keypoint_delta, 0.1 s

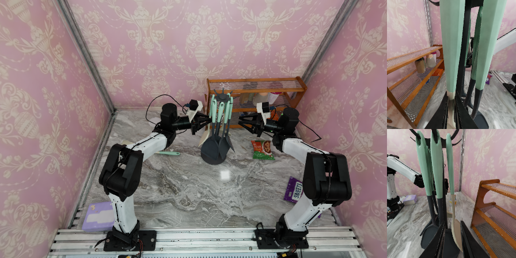R 214 590 535, -97 0 25, 25 1 97, 27. L 76 586 538, 98 1 20, 20 0 -98, 11. Camera 857, 1 77 63, 100 -1 0

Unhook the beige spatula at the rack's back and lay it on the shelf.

R500500500501500504499500496 L497498528498501458511502436
